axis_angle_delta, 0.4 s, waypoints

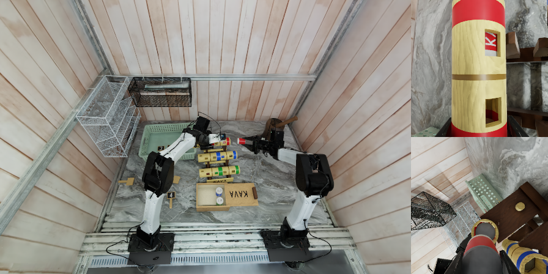R 471 -172 140, 49 82 -30, -59 5 -81, 34. L 474 17 129, 40 -44 -81, -91 -8 -41, 50. Camera -118 62 904, 63 -1 -77, -2 -100 0

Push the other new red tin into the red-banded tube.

right position: 1.0 1.8 -0.9; rotation: 0.00 0.14 0.99 4.2; gripper: 2.3
left position: 0.1 0.0 0.0; rotation: 0.28 0.79 0.54 0.1; gripper: 3.4
